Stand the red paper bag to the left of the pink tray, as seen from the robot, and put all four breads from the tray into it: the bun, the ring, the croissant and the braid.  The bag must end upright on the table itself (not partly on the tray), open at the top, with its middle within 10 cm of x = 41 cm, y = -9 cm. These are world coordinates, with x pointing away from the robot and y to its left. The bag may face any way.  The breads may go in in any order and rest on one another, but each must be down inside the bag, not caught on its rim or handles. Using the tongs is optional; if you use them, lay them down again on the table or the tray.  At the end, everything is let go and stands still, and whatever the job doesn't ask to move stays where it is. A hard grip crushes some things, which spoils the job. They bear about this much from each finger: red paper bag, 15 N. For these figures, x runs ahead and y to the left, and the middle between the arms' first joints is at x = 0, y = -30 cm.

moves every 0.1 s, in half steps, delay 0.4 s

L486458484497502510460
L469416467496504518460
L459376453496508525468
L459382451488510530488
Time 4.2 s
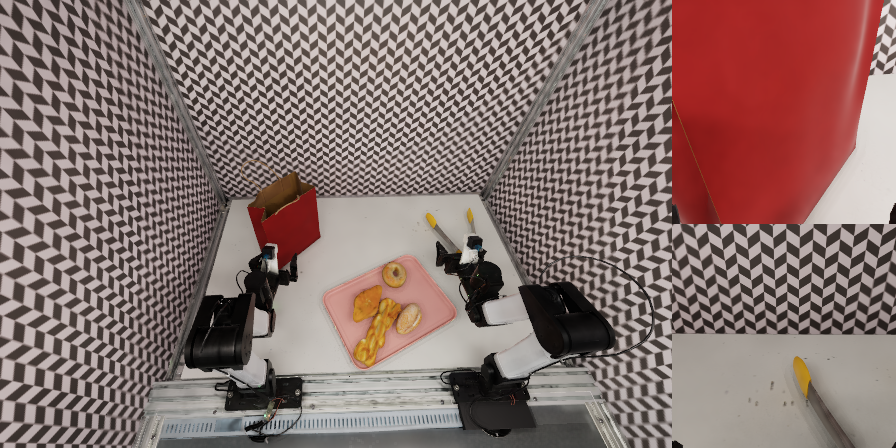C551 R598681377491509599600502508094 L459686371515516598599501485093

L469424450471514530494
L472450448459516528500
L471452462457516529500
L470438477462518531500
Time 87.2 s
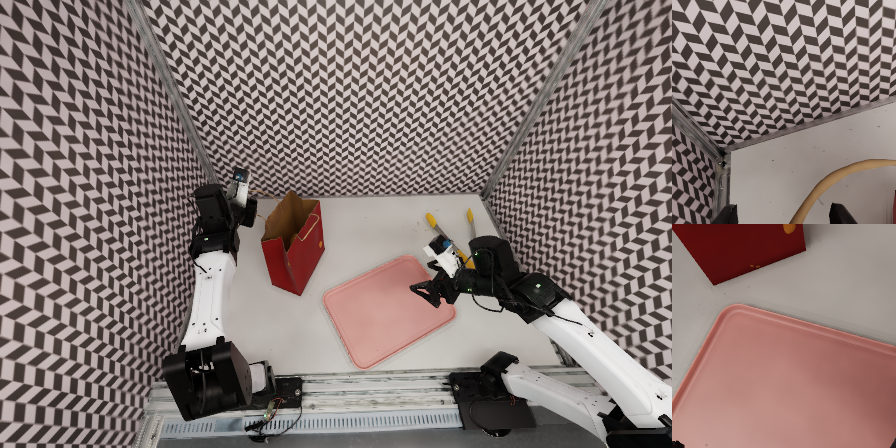C551 R557657333436564543565515574092 L441635386503536593595528486039

L507510457491504499500
L506500430491504499500
L504470402
L503448388500502500500
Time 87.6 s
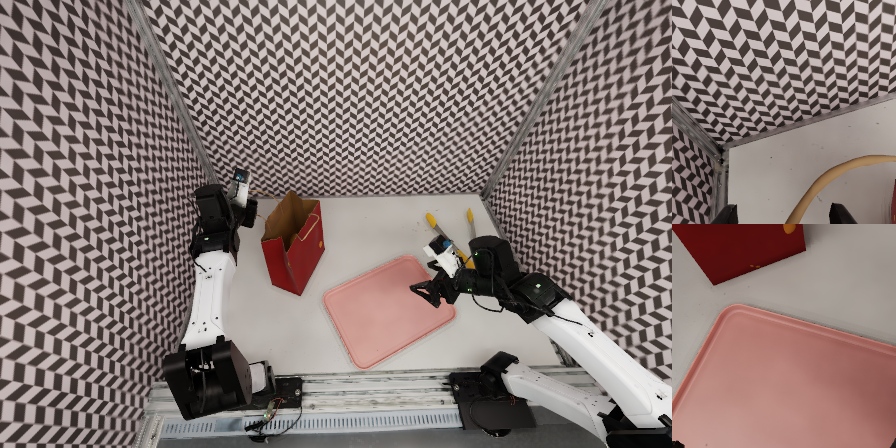C551 R557657333436564543565515574092 L441636386503538593595527485039

L501428387503502503526
L500414389506500504526
L502436425503502503513
L509470456
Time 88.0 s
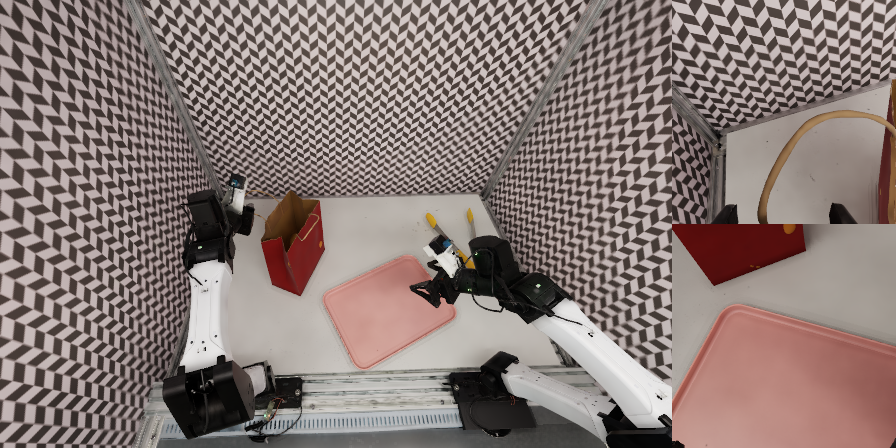C551 R557657333436564544565515574092 L441632374503539592596526485039

L512508485496506500500
L507522495494504500500
L505514496
L503512497
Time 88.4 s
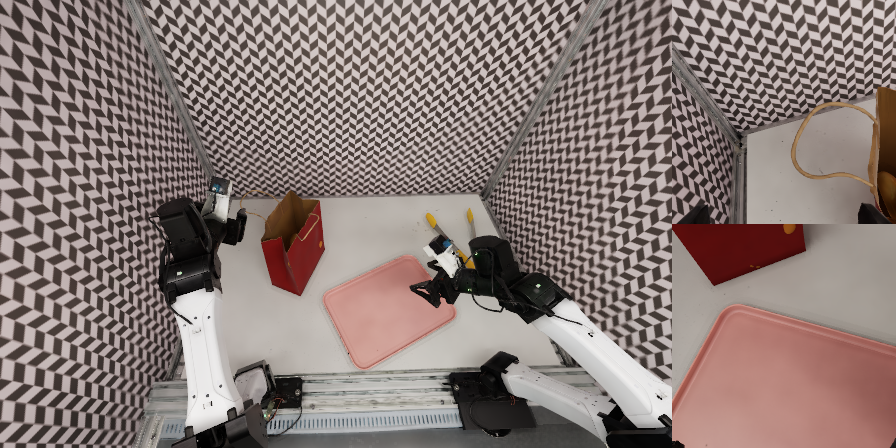C551 R557657333436564544565515574092 L439619362501534594595528489065

L503512497
L504508499
hold
L501496497
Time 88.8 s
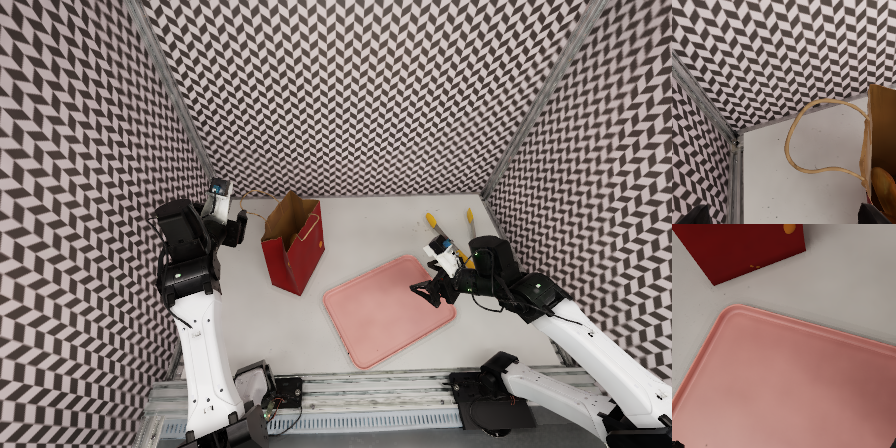C551 R557657333436564544565515574092 L440620361502536593595528487065

L501494497
L502496499
hold
hold
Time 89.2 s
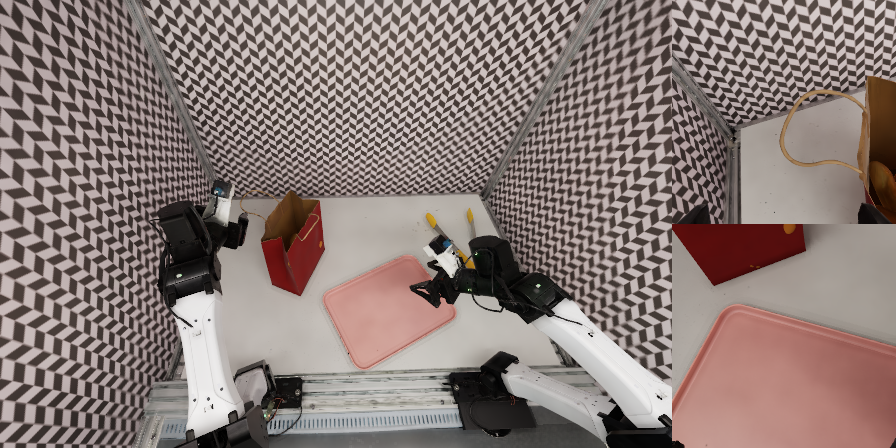C551 R557657333436564544565515574092 L440622361503537593595528486065

hold
hold
hold
hold
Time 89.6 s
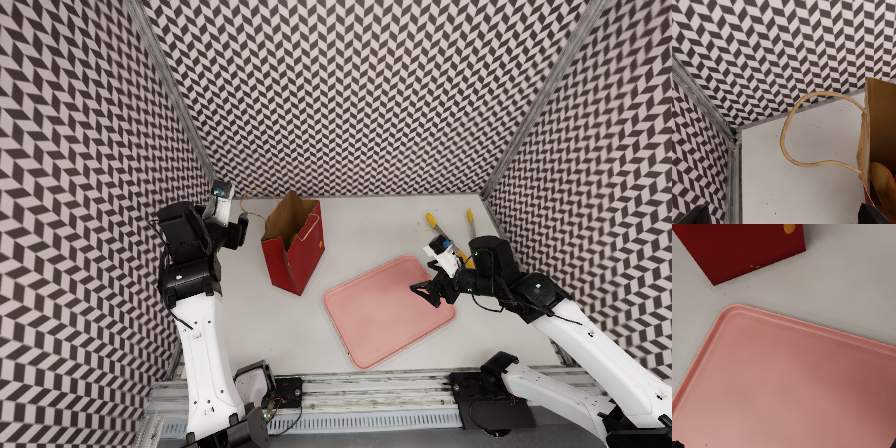C551 R557657333436564544565515574092 L440621360503537593595528486065

hold
hold
hold
hold
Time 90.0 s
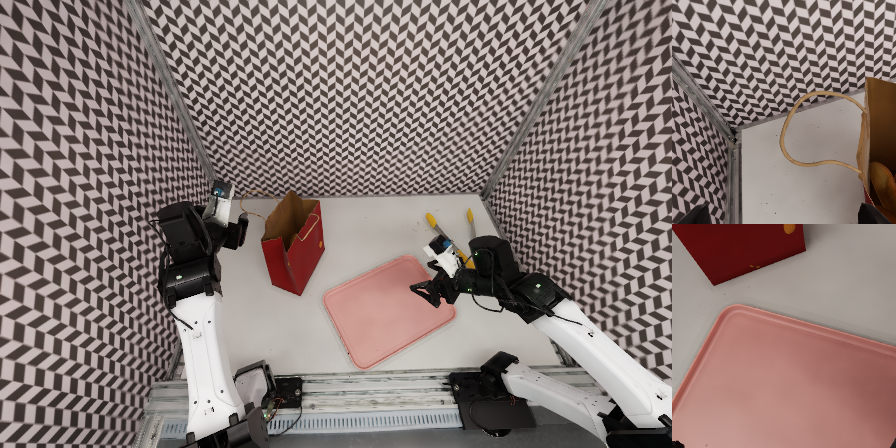C551 R557657333436564544565515574092 L440621360503537593595528486065

hold
hold
hold
hold
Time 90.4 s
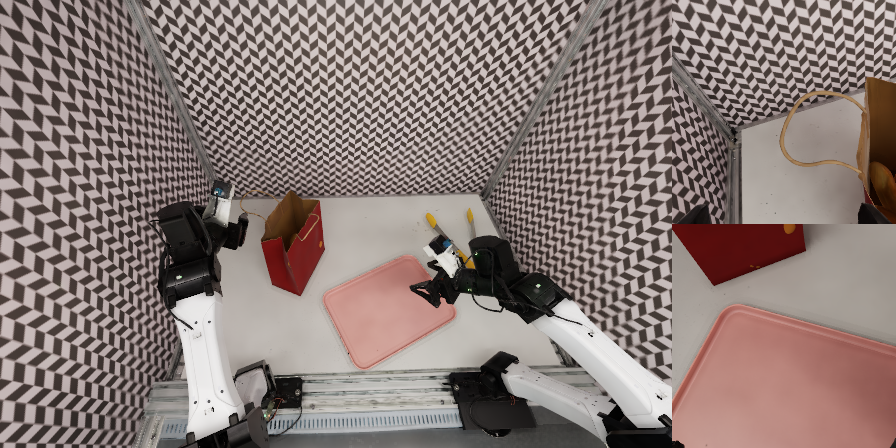C551 R557657333436564544565515574092 L440621360503537593595528486065

hold
hold
hold
hold
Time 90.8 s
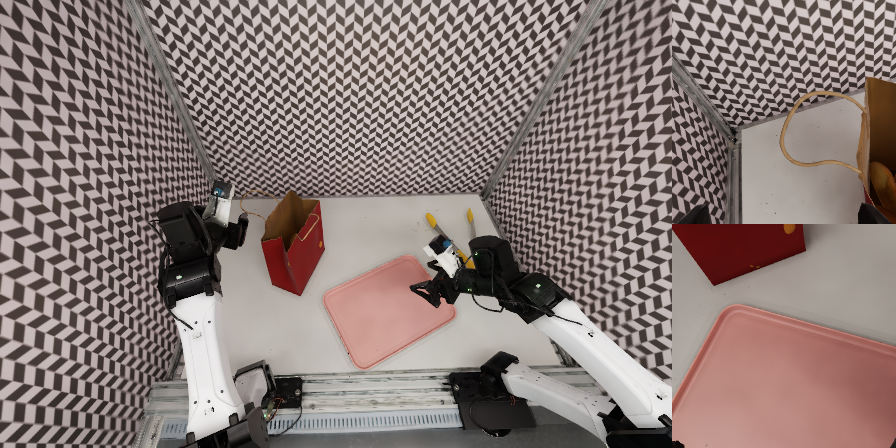C551 R557657333436564544565515574092 L440621360503537593595528486065

done
